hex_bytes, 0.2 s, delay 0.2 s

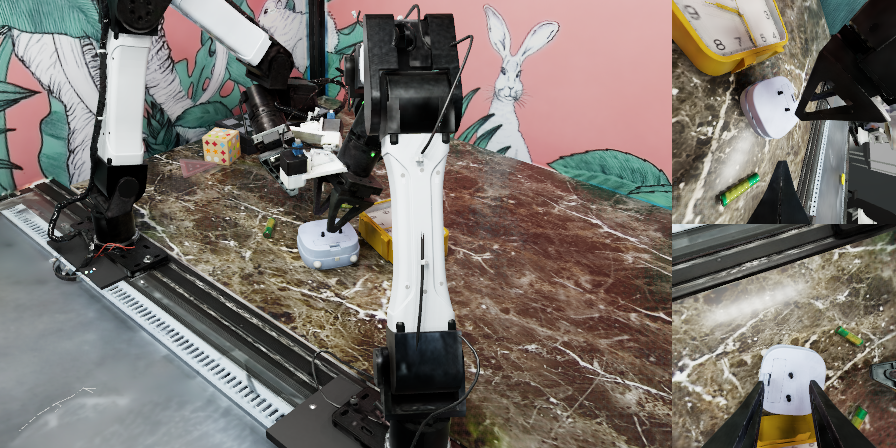R -12 500 856, -42 90 -10, -42 -10 90, 44. L -71 493 936, 33 59 -74, -14 -74 -66, 0. Camera 579, 0 51 86, 100 0 0

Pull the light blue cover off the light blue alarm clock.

80080080080080080089B7EF7FB8728038406CBFFF
